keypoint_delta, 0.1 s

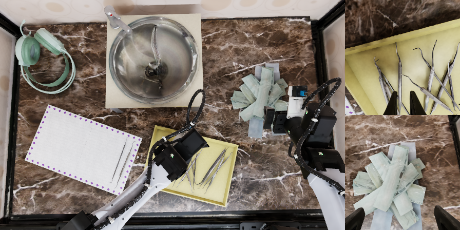R 333 771 122, -1 78 63, 100 -1 2, 94. L -4 836 -17, 3 100 8, 88 1 -47, 15. Camera 885, -2 99 13, 100 2 0

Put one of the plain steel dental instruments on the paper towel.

L495513501501500498502500499
